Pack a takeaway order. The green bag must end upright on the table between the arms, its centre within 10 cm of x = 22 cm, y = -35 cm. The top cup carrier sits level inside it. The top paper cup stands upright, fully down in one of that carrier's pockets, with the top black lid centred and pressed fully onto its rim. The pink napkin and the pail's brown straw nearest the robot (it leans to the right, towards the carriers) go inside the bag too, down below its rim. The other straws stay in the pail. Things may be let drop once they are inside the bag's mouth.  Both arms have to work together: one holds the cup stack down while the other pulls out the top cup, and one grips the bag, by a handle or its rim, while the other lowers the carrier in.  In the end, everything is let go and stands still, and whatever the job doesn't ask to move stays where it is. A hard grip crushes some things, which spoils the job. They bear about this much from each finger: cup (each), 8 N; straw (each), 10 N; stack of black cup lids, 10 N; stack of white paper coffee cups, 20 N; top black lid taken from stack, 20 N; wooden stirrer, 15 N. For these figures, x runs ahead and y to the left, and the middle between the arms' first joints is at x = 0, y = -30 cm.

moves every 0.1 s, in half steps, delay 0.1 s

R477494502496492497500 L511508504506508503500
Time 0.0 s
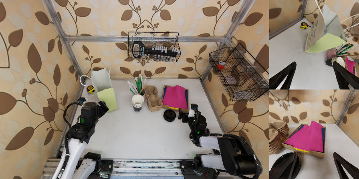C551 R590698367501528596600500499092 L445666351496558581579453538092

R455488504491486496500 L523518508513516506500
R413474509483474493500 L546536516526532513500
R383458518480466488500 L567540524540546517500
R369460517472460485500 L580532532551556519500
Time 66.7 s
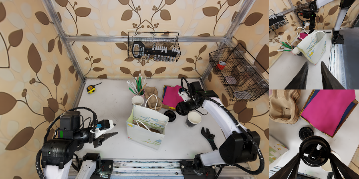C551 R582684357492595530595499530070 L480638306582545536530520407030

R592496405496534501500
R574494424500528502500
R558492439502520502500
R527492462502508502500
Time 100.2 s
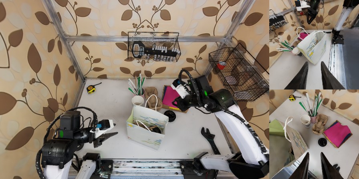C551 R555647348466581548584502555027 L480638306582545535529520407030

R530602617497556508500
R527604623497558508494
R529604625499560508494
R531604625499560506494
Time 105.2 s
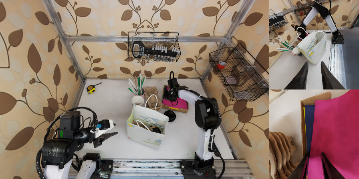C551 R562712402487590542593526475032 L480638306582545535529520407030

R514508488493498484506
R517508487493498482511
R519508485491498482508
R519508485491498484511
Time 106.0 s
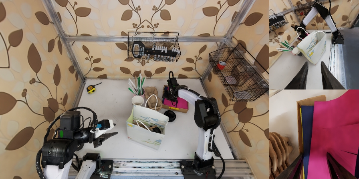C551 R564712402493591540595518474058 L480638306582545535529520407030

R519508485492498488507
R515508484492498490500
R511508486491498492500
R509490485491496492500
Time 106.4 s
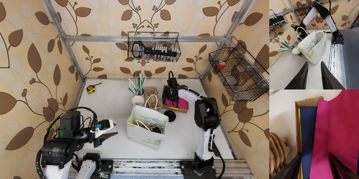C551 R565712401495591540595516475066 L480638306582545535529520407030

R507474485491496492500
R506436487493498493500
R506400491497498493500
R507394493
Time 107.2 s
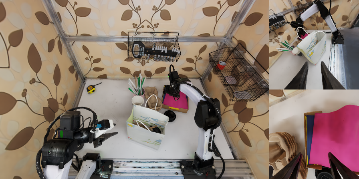C551 R566699402497593536596513474066 L480638306582545535529520407030

R504464489
R503464494505498497500
R505462497507498497500
R504462499507498497500
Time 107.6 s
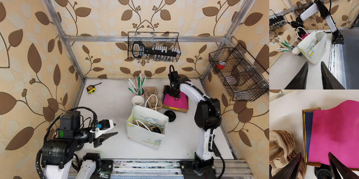C551 R566699400498594534596512474066 L480638306582545535529520407030

R504468501506498499500
R502482502
hold
R500508498
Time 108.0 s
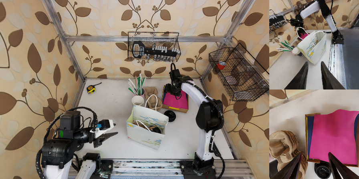C551 R566693400498593537596512475066 L480638306582545535529520407030

R498508498
R500508500
R500508500
R500508500
R498508500
R500508500
R500508500
R500508500
R492518501502500511477
R485528503505500519477
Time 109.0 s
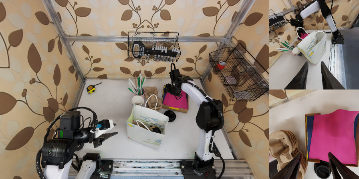C551 R566694400498593537596512476061 L480638306582545535529520407030

R477540504507500530463
R472530511511502539475
R470526519514502533486
R469524525518502526500
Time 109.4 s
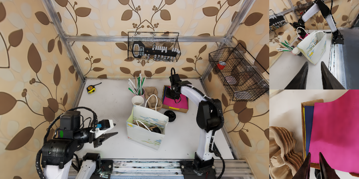C551 R565704398489593534595520475019 L480638306582545535529520407030

R471520525517500517500
R476524522514500513500
R480524519510502510500
R483530513506502509500
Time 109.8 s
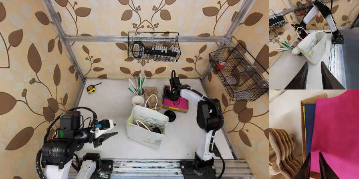C551 R563709400485590540593527476018 L480638306582545535529520407030

R484528507503502507500
R487524504501500506500
R487520502
R488518500
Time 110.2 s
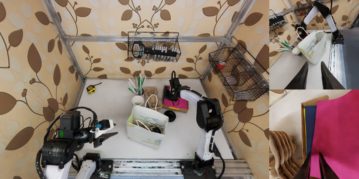C551 R563710401484589542593528476018 L480638306582545535529520407030

R488518498496500501500
R491520496494500497500
R493518495495500495506
R496508497495500493506
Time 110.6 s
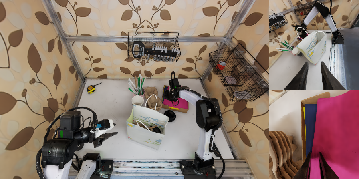C551 R562712401484589542593528476019 L480638306582545535529520407030

R502500498495500491507
R507500497496502489500
R509502495494502489506
R511502496494502487500
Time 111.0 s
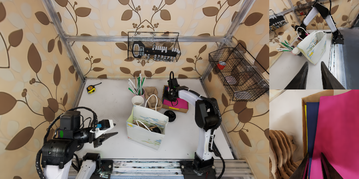C551 R561712401485590541594526476027 L480638306582545535529520407030

R513502496494502487507
R515502495494502487505
R518502493494500487509
R518504493494500487507
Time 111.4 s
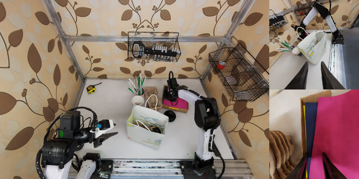C551 R562712401489591540594523475036 L480638306582545535529520407030

R517504495494500487510
R517504495494500487507
R517504495494498487509
R518504493494498487506
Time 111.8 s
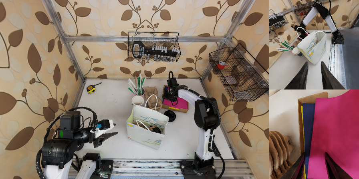C551 R563712401492592539595520475048 L480638306582545535529520407030

R518504493494498487510
R519504493496500487507
R518504493496500489500
R513504494495500491500
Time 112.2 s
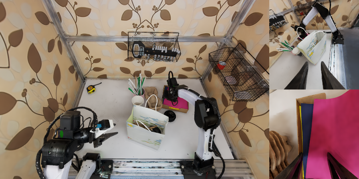C551 R565712401494592539595516475059 L480638306582545535529520407030

R511504494495500493500
R511504494495498493500
R509504494495498493500
R509504494495498493500
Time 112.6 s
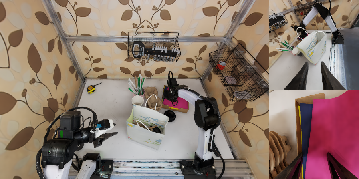C551 R565712401495592539596516475059 L480638306582545535529520407030

R509502495497500495500
R507502497
R504502499
hold
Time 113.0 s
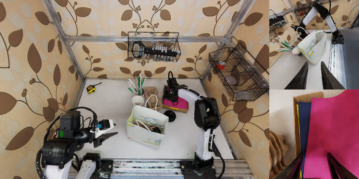C551 R566712400497593538596513475059 L480638306582545535529520407030

hold
hold
R493496503501500504483
R485492503502500511483
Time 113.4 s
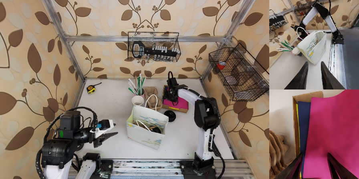C551 R566712400497593537596513475055 L480638306582545535529520407030

R477492506505500519475
R470492509507500528484
R468494511511500532483
R470498511510502534490
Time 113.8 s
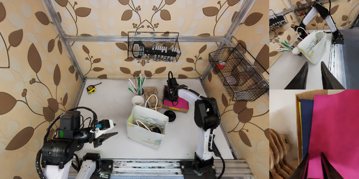C551 R564713400493593537596517476025 L480638306582545535529520407030

R476500508509502528495
R472504507508500522500
R477506504507498518500
R481512503504500513500
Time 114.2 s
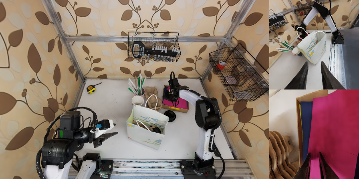C551 R564713401487591540594524475018 L480638306582545535529520407030

R482518499502500513500
R482518497502498513500
R485518495500498510500
R485518493500498510500
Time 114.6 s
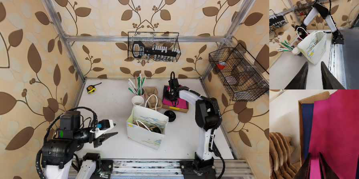C551 R563713402486590542593526476018 L480638306582545535529520407030

R485518491498500510500
R487518492498500510500
R488518490496500509500
R488518488496498509500
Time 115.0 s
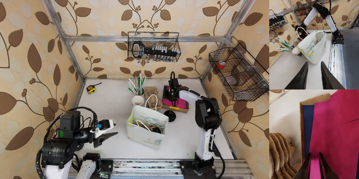C551 R563713403485589543593527476018 L480638306582545535529520407030

R488518488495498507500
R490518486495498507500
R490518486495498507500
R490518486495498507500
R490518486495498507500
R490518486495498505500
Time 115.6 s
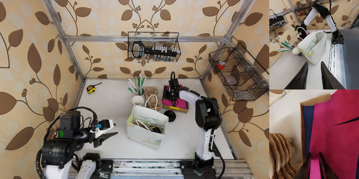C551 R563713403484589544593528476018 L480638306582545535529520407030

R490518486495498505500
R490518486495498505500
R490518486495498505500
R494512491495498505500
R496506497493500505500
R496502497493500505500
R495502495493498505500
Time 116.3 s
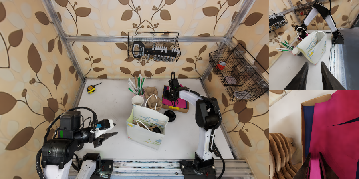C551 R563713403484589544593528476018 L480638306582545535529520407030

R493502495496498501500
R493502495494498499500
R495502495494498497506
R501502494493500493506
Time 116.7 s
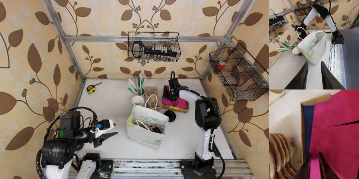C551 R563712403484589542593528476019 L480638306582545535529520407030

R503502492494500491507
R508504491494500489500
R510504492494500487508
R514504492495500485506
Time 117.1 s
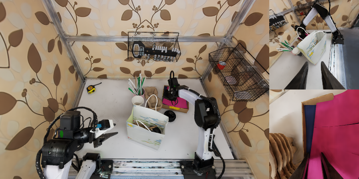C551 R562712403485590541593527476028 L480638306582545535529520407030

R514504490495500485509
R516504491495500485506
R520504491493500484511
R520504489493500484508
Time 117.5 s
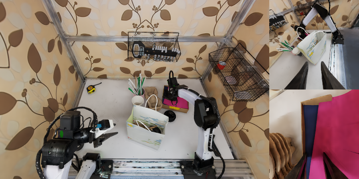C551 R563712403489591540594522476039 L480638306582545535529520407030

R520506489495500485511
R520506489494500487508
R520504489494500487510
R518504489494500489507
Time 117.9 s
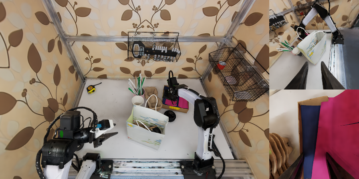C551 R564712403493592539595518476053 L480638306582545535529520407030

R518504489496502489509
R516504491495502491506
R514504490495500493500
R512504492495500495500
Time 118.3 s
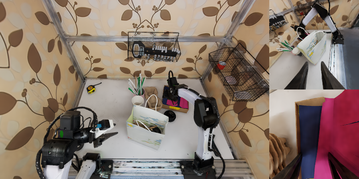C551 R566712402496592539596515475063 L480638306582545535529520407030

R510486492495500495500
R508468491497500495500
R508430491
R506392499
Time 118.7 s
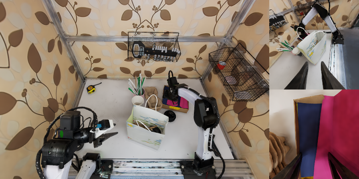C551 R566712401496593536596513475063 L480638306582545535529520407030

R503382505
R504390503507500497500
R508426491
R508446489
